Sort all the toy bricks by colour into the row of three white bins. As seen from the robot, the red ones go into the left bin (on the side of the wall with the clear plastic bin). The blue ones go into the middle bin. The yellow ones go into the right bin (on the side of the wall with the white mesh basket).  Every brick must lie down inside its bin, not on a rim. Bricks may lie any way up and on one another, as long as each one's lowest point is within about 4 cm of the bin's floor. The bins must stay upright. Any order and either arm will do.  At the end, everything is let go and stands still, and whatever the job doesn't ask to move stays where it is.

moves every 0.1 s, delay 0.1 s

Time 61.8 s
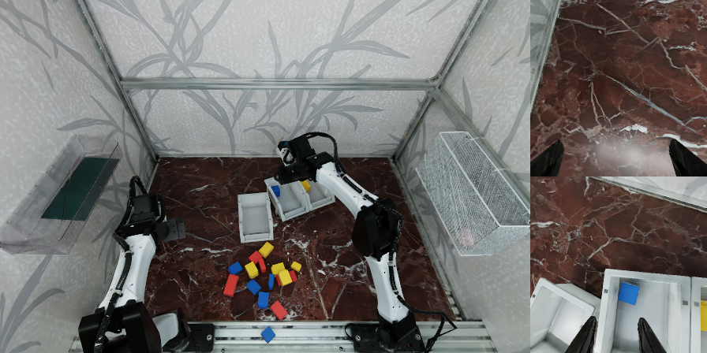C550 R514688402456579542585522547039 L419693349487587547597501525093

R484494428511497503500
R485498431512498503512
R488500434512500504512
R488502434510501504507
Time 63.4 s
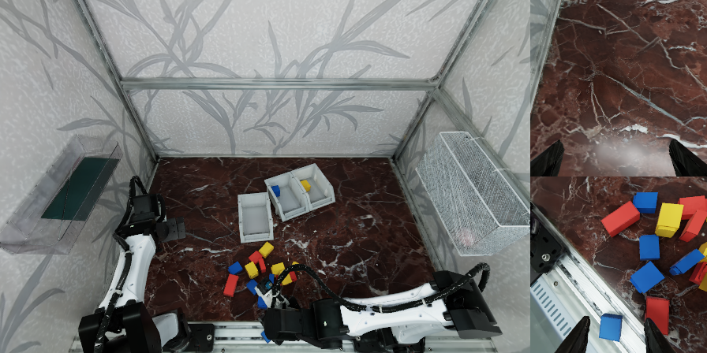C550 R502703285452582531571516569050 L419693349487587547597501525093

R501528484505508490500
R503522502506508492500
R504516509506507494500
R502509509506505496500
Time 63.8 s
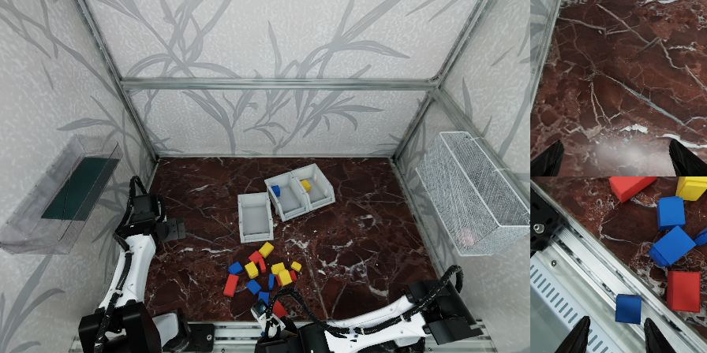C550 R502708279459585532575511566050 L419693349487587547597501525093

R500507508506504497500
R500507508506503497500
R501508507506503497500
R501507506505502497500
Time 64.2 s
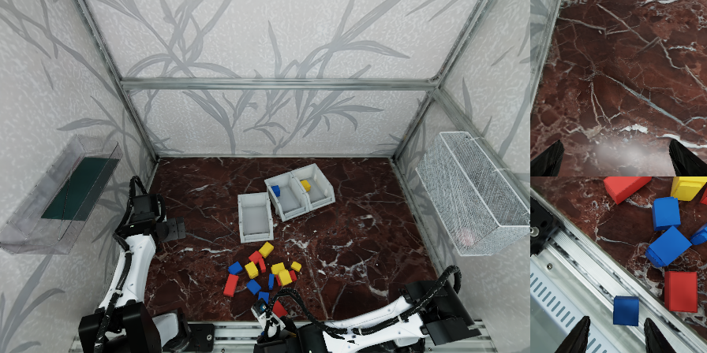C550 R502708280460585534576510564050 L419693349487587547597501525093

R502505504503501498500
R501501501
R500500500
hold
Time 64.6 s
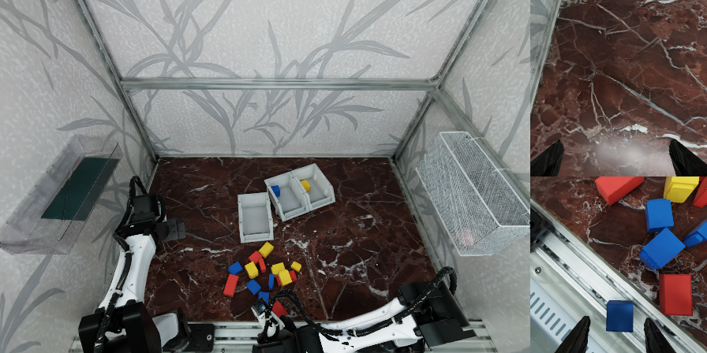C550 R502709281462584538577506563050 L419693349487587547597501525093

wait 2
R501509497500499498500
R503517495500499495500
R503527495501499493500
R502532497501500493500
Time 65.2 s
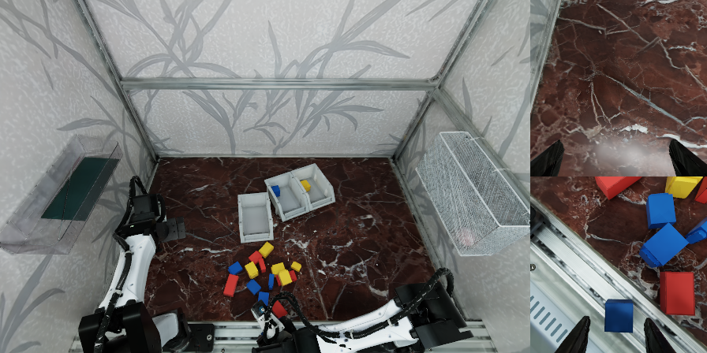C550 R503714280466586538576502564050 L419693349487587547597501525093

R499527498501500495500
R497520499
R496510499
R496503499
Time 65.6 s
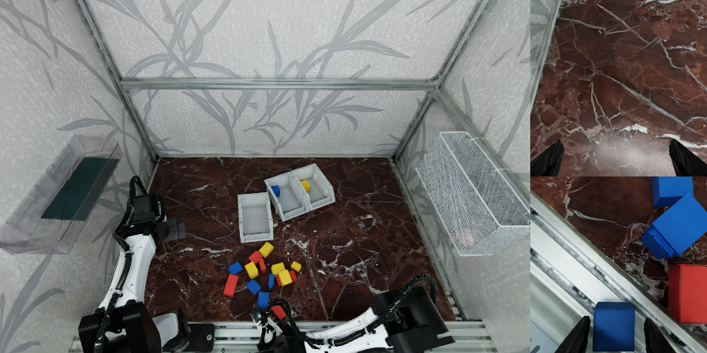C550 R504721280471587539576496565050 L419693349487587547597501525093

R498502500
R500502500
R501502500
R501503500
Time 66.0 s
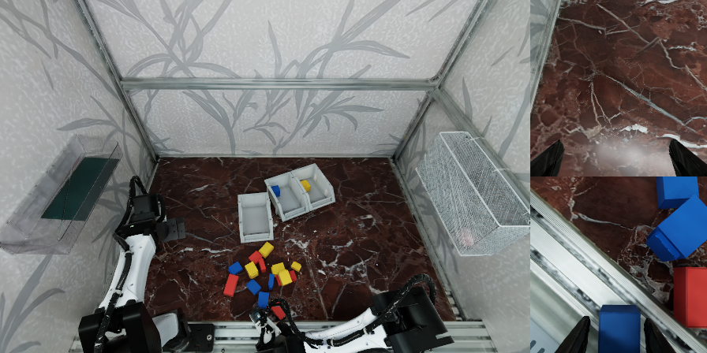C550 R503721280470587539576498565050 L419693349487587547597501525093

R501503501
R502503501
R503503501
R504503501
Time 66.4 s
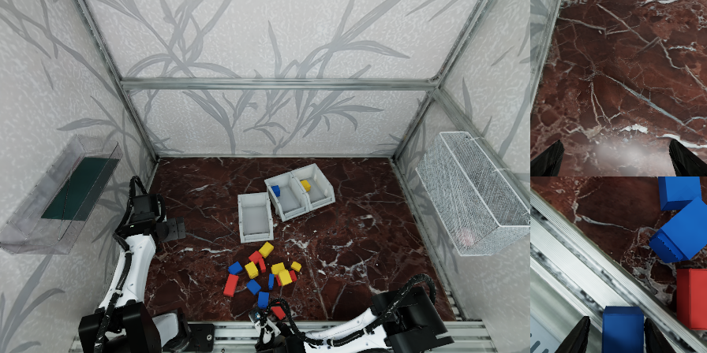C550 R503721280469587539576499564050 L419693349487587547597501525093

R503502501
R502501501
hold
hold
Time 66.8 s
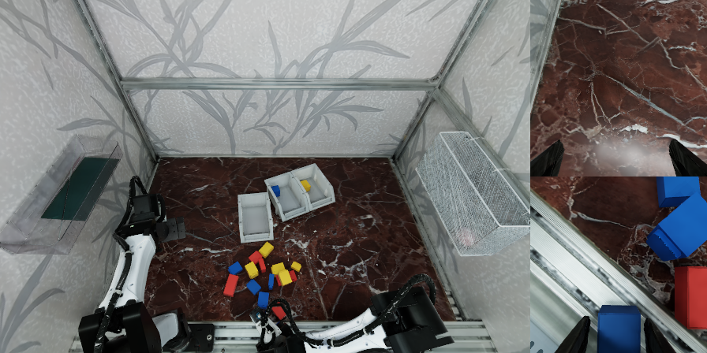C550 R503721280469587539576498564050 L419693349487587547597501525093

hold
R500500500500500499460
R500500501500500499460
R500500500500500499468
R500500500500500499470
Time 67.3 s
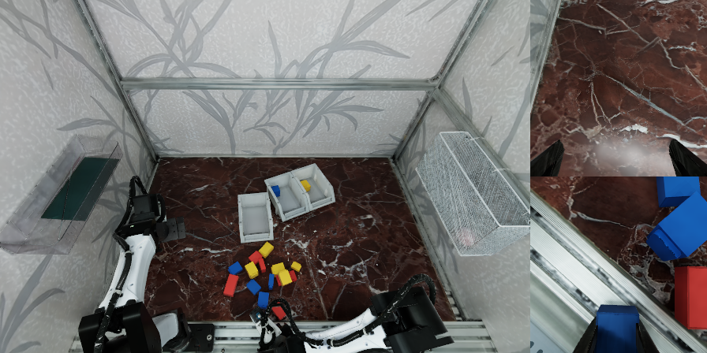C550 R503722280469587539576498564031 L419693349487587547597501525093

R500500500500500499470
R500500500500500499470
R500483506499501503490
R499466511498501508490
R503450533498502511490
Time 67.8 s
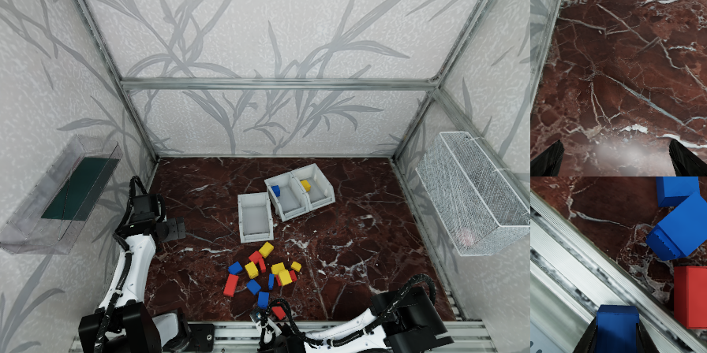C550 R504721280470587539577498564031 L419693349487587547597501525093

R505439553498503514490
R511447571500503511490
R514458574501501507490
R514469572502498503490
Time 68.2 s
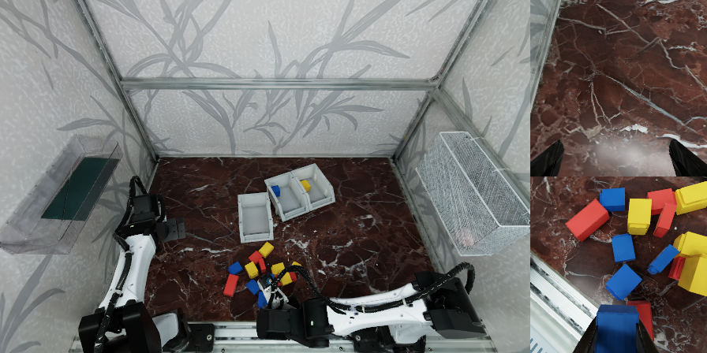C550 R505703300462582543582509556031 L419693349487587547597501525093

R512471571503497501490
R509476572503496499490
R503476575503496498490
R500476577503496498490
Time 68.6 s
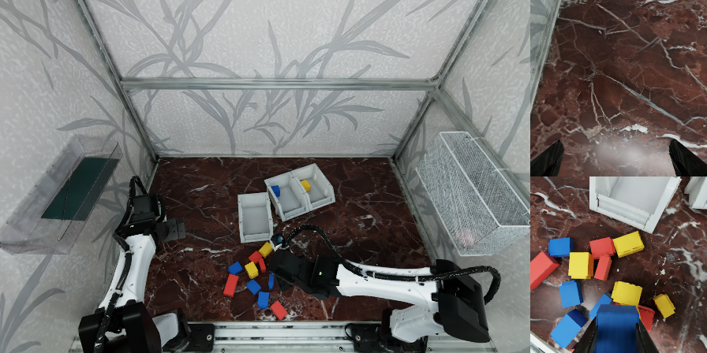C550 R513697327468582548587505549031 L419693349487587547597501525093

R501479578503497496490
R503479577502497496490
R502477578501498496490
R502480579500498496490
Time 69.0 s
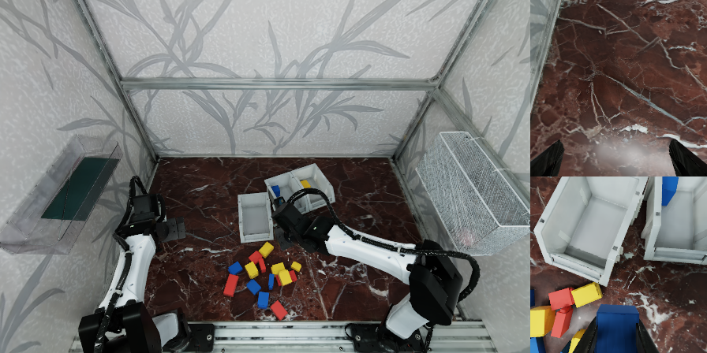C550 R516693355477583551590498544031 L419693349487587547597501525093

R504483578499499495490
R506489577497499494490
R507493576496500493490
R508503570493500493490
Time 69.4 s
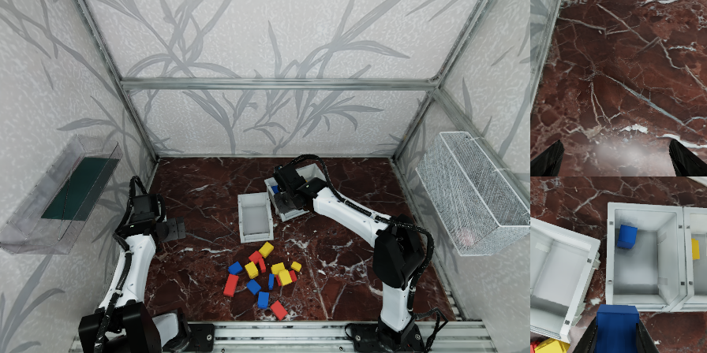C550 R518689384486584552592492538031 L419693349487587547597501525093

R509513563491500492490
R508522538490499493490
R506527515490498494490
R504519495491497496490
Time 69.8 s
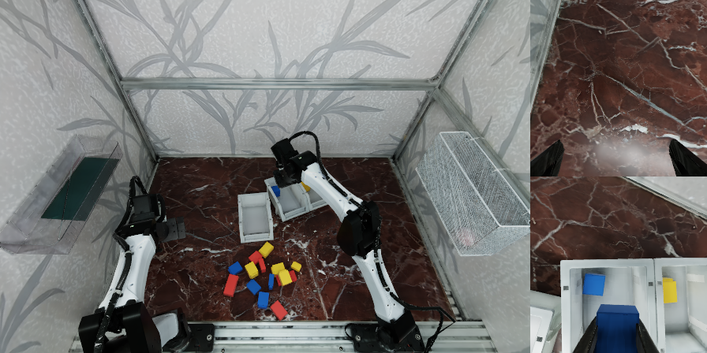C550 R521695407495588548593486534031 L419693349487587547597501525093

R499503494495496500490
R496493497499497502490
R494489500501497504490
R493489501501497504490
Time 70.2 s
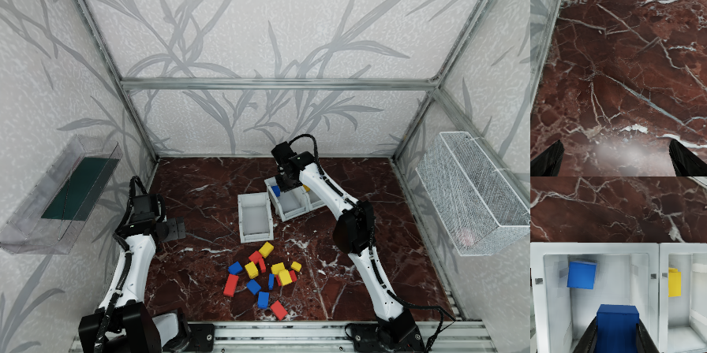C550 R523700405500591541592484535031 L419693349487587547597501525093

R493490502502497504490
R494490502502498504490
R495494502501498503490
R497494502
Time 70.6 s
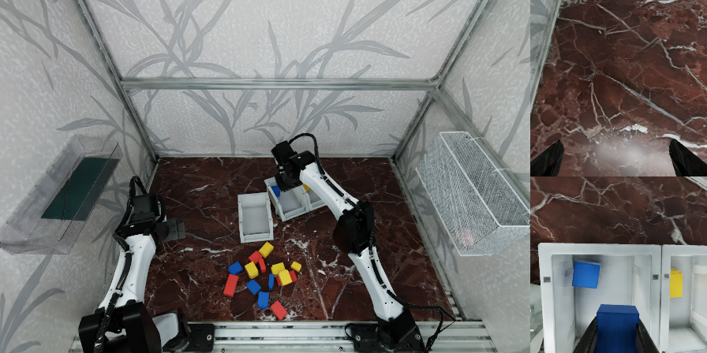C550 R522699405497591541592486537031 L419693349487587547597501525093

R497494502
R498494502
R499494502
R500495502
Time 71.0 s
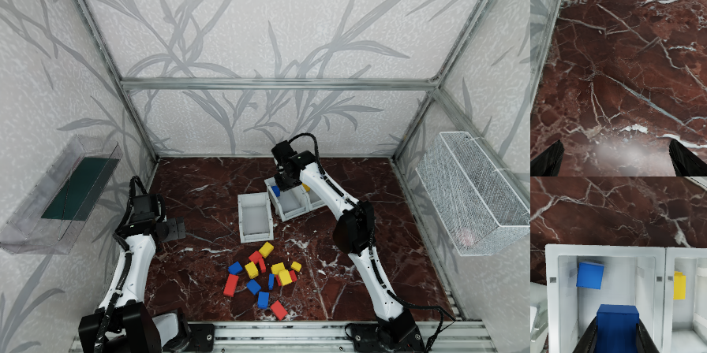C550 R521699405496591541592487538031 L419693349487587547597501525093

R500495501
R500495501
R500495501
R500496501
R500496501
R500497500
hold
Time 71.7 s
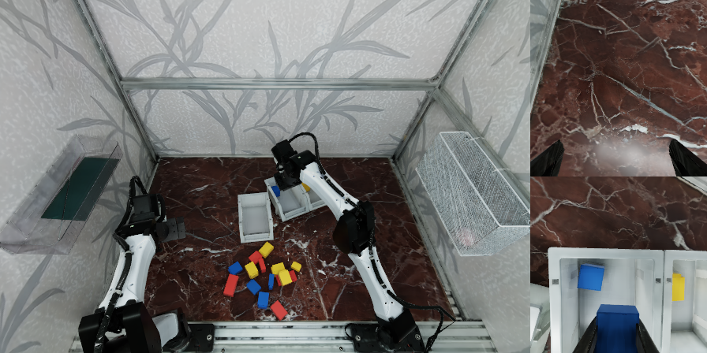C550 R521698405495591542592487538031 L419693349487587547597501525093

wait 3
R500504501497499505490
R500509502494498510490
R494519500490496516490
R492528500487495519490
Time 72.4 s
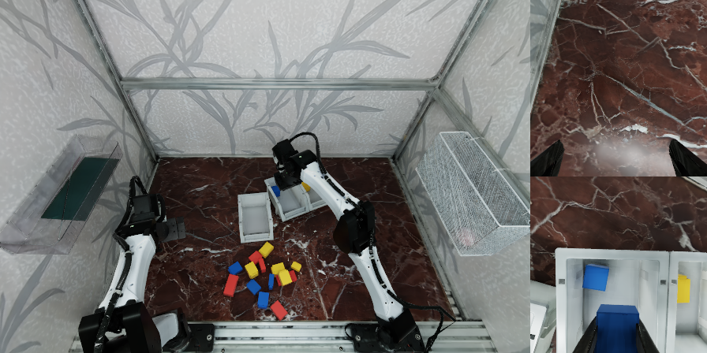C550 R520699405490591540592493539031 L419693349487587547597501525093

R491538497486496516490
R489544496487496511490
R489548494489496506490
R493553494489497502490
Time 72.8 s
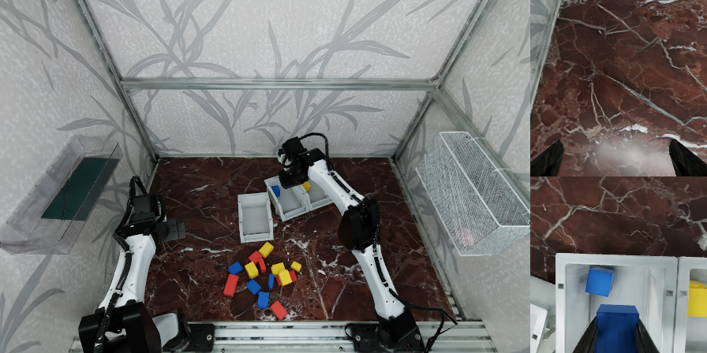C550 R520701407476591533591509541031 L419693349487587547597501525093

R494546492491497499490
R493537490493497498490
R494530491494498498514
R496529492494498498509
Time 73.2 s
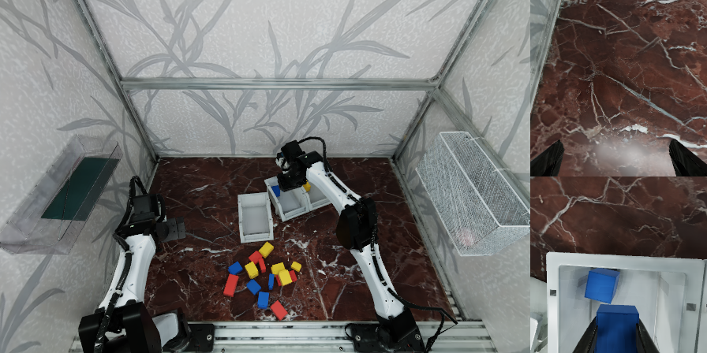C550 R519706407474592529590512541031 L419693349487587547597501525093

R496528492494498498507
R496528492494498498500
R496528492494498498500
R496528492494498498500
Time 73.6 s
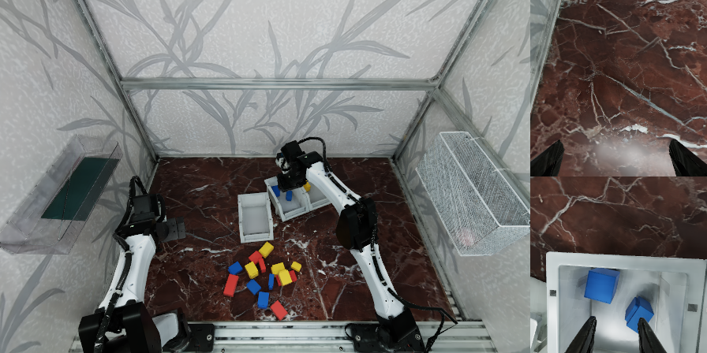C550 R519707406474592529590512542039 L419693349487587547597501525093

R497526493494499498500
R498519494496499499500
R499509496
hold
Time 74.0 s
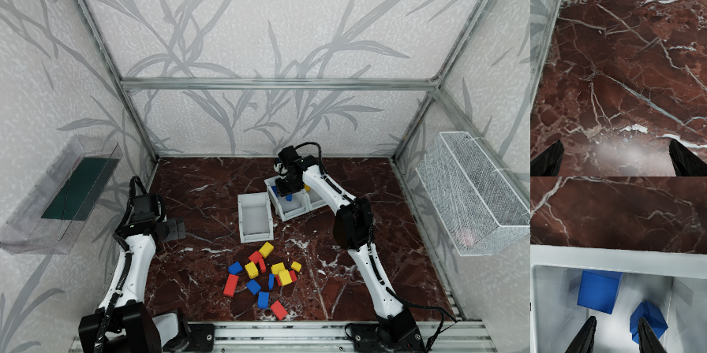C550 R518714405476594524590512542039 L419693349487587547597501525093

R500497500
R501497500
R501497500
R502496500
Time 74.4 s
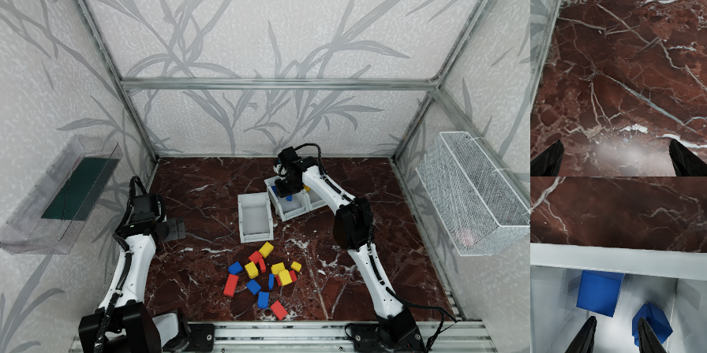C550 R518715404475594524590513542039 L419693349487587547597501525093

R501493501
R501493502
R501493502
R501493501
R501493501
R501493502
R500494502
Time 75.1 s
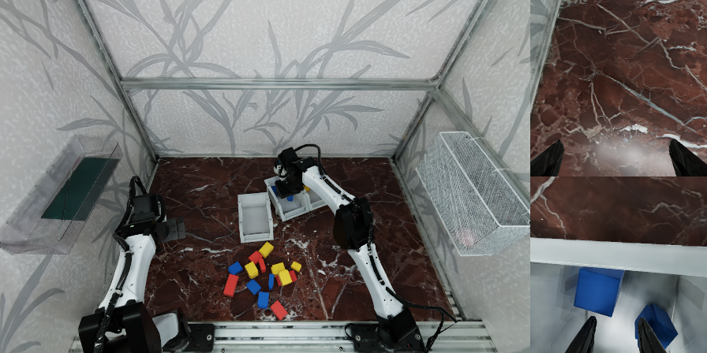C550 R518715404476594523590513542039 L419693349487587547597501525093

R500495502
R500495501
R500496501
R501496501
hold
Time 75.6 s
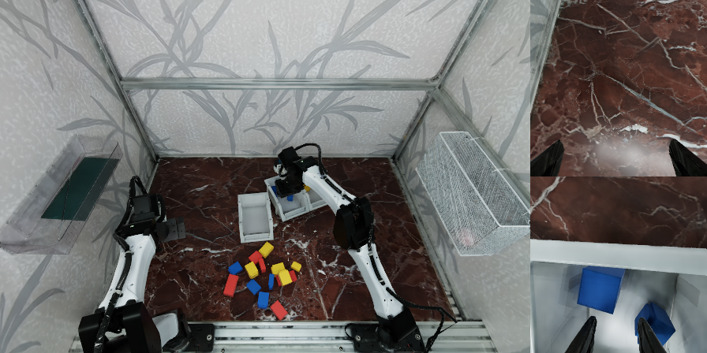C550 R518714404475594524590513542039 L419693349487587547597501525093

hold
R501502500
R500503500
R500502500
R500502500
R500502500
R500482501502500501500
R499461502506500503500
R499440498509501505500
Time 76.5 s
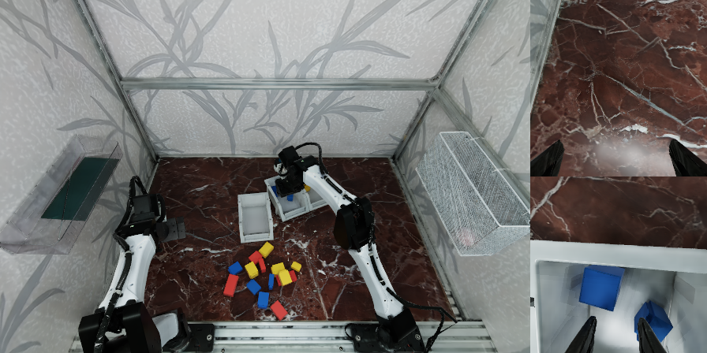C550 R518712404475594525590512542039 L419693349487587547597501525093

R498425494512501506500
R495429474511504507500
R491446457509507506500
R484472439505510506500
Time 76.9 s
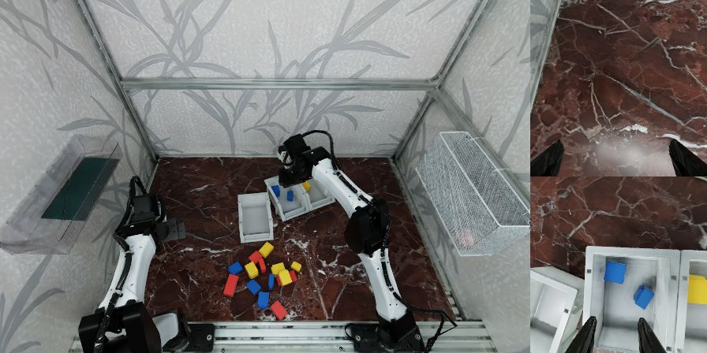C550 R519690400471589535590513542039 L419693349487587547597501525093

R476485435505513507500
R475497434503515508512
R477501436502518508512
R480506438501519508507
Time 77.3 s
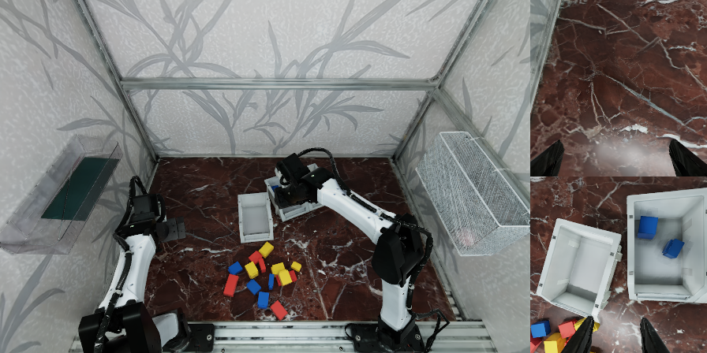C550 R514685373471588537592515535047 L419693349487587547597501525093

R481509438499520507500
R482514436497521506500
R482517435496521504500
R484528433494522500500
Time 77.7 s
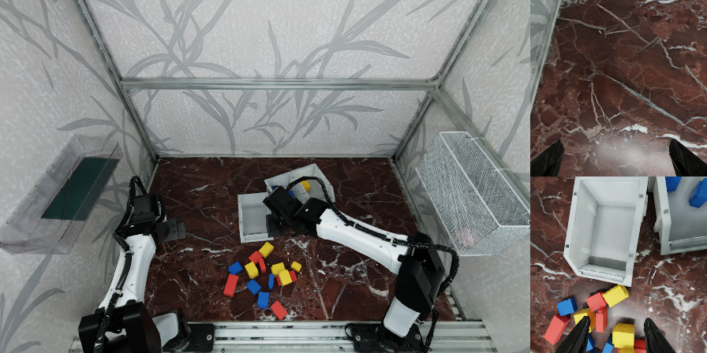C550 R507688346473588539596520521050 L419693349487587547597501525093

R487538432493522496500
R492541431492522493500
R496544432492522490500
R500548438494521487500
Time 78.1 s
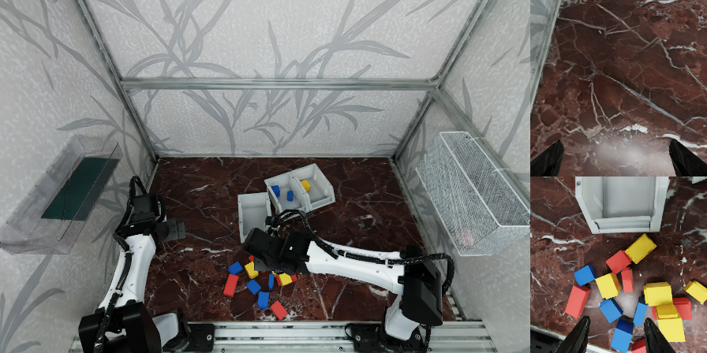C550 R500693324477590536597521509050 L419693349487587547597501525093

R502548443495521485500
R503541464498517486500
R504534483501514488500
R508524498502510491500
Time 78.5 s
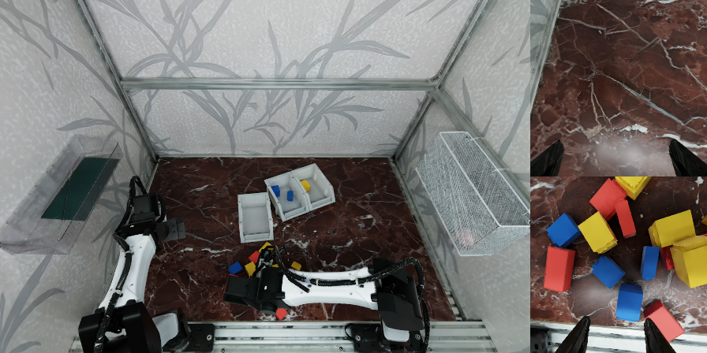C550 R497706304492595532599510494050 L419693349487587547597501525093

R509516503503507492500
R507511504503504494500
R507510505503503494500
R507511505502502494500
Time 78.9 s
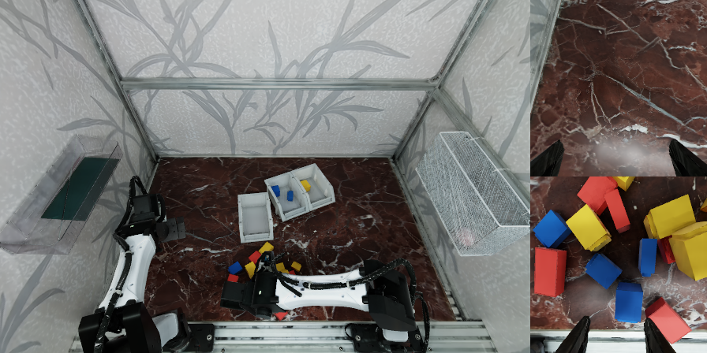C550 R498707305495594532599509489050 L419693349487587547597501525093

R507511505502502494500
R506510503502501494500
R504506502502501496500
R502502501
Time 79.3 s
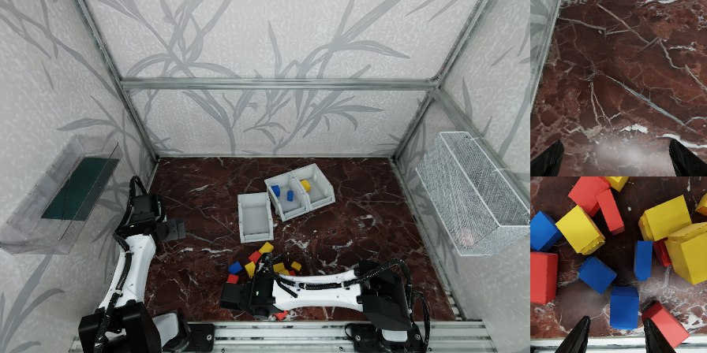C550 R499710305499594534599505488050 L419693349487587547597501525093

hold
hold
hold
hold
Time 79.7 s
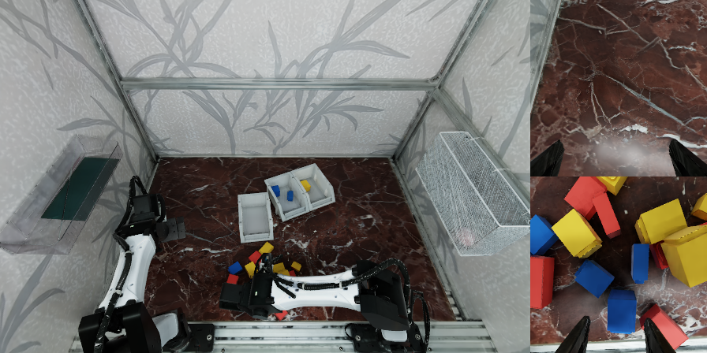C550 R500710306500594535599504487050 L419693349487587547597501525093

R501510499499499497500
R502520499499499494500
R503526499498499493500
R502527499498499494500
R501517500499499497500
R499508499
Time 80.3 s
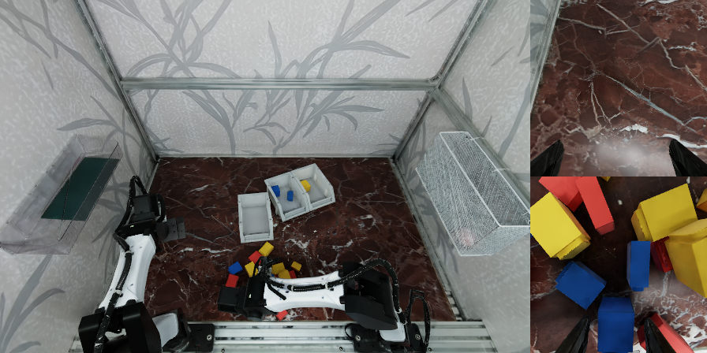C550 R501717306507594534599497487050 L419693349487587547597501525093

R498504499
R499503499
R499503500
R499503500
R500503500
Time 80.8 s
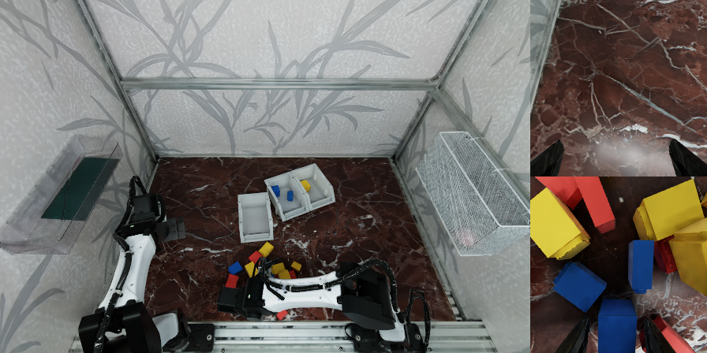C550 R500718306507594534599497487050 L419693349487587547597501525093

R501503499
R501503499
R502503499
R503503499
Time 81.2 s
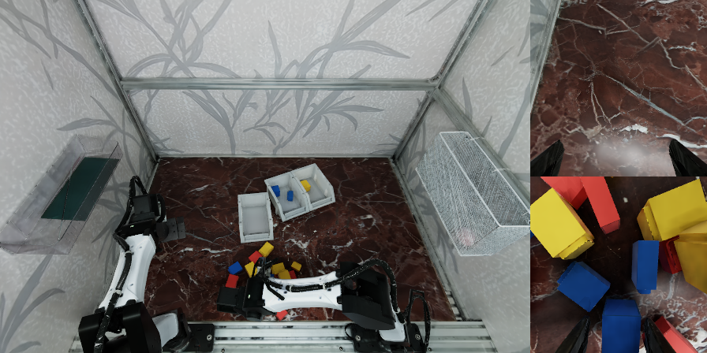C550 R499718306506594534599498488050 L419693349487587547597501525093

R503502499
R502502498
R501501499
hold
